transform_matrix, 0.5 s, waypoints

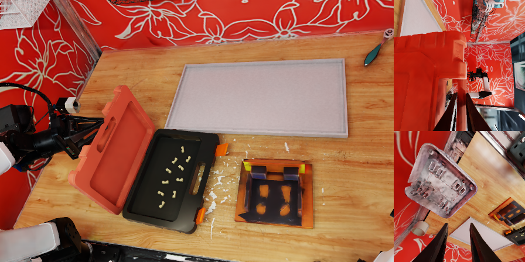R 244 -456 219, 3 -1 -100, -56 83 -2, 39. L 251 241 215, 50 -86 -12, 2 -13 99, 17. Camera -92 -191 705, 53 32 -79, 19 -95 -26
right matrix: -0.829 -0.559 0.026 0.244 -0.559 0.829 -0.010 -0.456 -0.016 -0.023 -1.000 0.219; gripper: 0.039
left matrix: 0.867 0.020 0.497 0.251 0.496 -0.128 -0.859 0.241 0.046 0.992 -0.121 0.215; gripper: 0.017

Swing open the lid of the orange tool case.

right gripper: 0.037
left matrix: 0.869 0.004 0.494 0.245 0.492 -0.113 -0.863 0.241 0.052 0.994 -0.101 0.214; gripper: 0.015
